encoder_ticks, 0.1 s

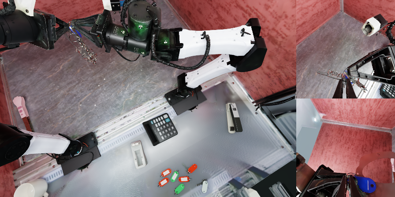R joints 62 60 55 13 13 81, 209 3 429, 66 74 15, 20 2 -98, 2. L joints -52 93 139 -88 -1 -1, 208 36 441, 46 -58 -67, -78 -63 0, 4. Camera -142 -30 714, 27 -12 -95, -47 -88 -2
2752,2726,2678,2198,2197,2966,2,1452,3102,3626,1049,2036,2032,4

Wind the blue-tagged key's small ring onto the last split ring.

2751,2726,2671,2195,2207,2962,0,1451,3109,3640,1034,2028,2030,0
